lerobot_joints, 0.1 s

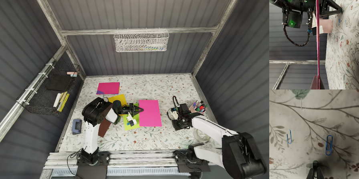R joints 9 71 28 -35 -2 -5, 198 -261 18, 18 8 -98, 27 -96 -3, 6. L joints -27 124 39 84 63 90, 288 -12 106, 0 -100 -1, -2 1 -100, 1. Camera -79 23 821, 62 2 -79, -1 -100 -3
{"right_j1.pos": 9.1, "right_j2.pos": 71.4, "right_j3.pos": 28.0, "right_j4.pos": -35.3, "right_j5.pos": -2.0, "right_j6.pos": -4.6, "right_grip.pos": 7, "left_j1.pos": -26.9, "left_j2.pos": 123.8, "left_j3.pos": 39.1, "left_j4.pos": 84.0, "left_j5.pos": 62.6, "left_j6.pos": 89.8, "left_grip.pos": 1}

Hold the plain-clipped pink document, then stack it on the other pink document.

{"right_j1.pos": 8.6, "right_j2.pos": 72.4, "right_j3.pos": 28.0, "right_j4.pos": -34.9, "right_j5.pos": -0.7, "right_j6.pos": -4.5, "right_grip.pos": 3, "left_j1.pos": -26.9, "left_j2.pos": 123.8, "left_j3.pos": 39.1, "left_j4.pos": 84.0, "left_j5.pos": 62.6, "left_j6.pos": 89.8, "left_grip.pos": 0}
